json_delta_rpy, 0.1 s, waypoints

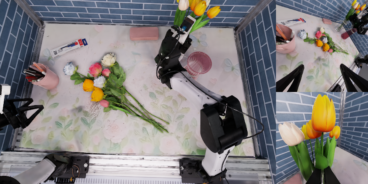R 558 -200 238, 82 -58 1, -58 -82 -6, 4. L 236 380 196, 59 -59 -54, -35 -80 49, 92. Camera 146 -9 747, 26 0 -96, 3 -100 1

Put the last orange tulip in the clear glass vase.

{"right": {"position": {"x": 0.0, "y": 0.0, "z": 0.2}, "rotation": {"roll": -0.2, "pitch": -0.3, "yaw": 0.7}, "grip": 0.00}, "left": {"position": {"x": -0.1, "y": 0.0, "z": -0.2}, "rotation": {"roll": -0.2, "pitch": 0.5, "yaw": -0.4}}}
